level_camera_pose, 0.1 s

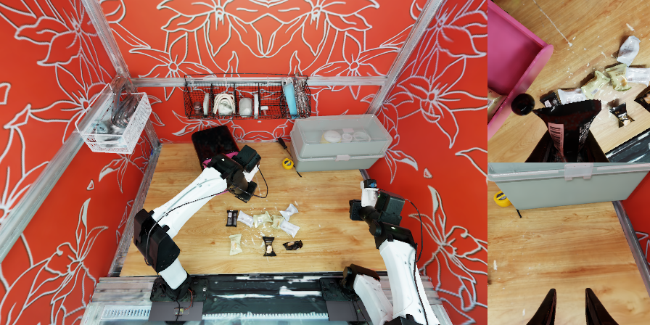R 429 714 387, 7 64 76, 100 0 -9, 31. L 0 665 407, 18 94 28, 85 0 -53, 28. Camera 874, 0 77 64, 100 1 0
R607678347507564576600500491031 L500666352518594528585500447028

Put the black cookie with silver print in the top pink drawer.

R607679347507564576600500491030 L495659367530593523556502417026
